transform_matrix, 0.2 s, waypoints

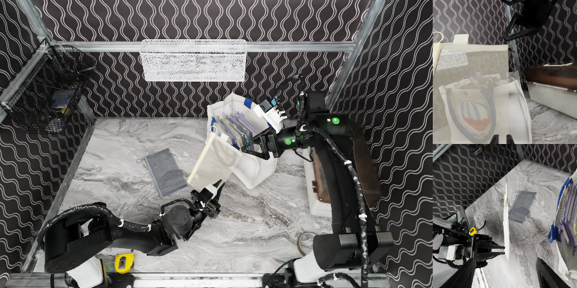R 300 -154 354, 24 82 -52, 76 -49 -43, 69. L 254 -70 207, 79 -61 7, -59 -79 -18, 10. Camera -129 -55 885, 63 0 -78, 0 -100 0
right matrix: 0.606 0.760 0.235 0.300 0.294 -0.489 0.821 -0.154 0.739 -0.428 -0.519 0.354; gripper: 0.069
left matrix: -0.167 -0.590 0.790 0.254 -0.101 -0.787 -0.609 -0.070 0.981 -0.181 0.072 0.207; gripper: 0.010

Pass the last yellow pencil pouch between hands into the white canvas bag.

right matrix: 0.606 0.760 0.237 0.302 0.296 -0.491 0.820 -0.152 0.739 -0.427 -0.522 0.351; gripper: 0.070
left matrix: -0.164 -0.591 0.790 0.254 -0.108 -0.785 -0.610 -0.071 0.980 -0.186 0.065 0.204; gripper: 0.000
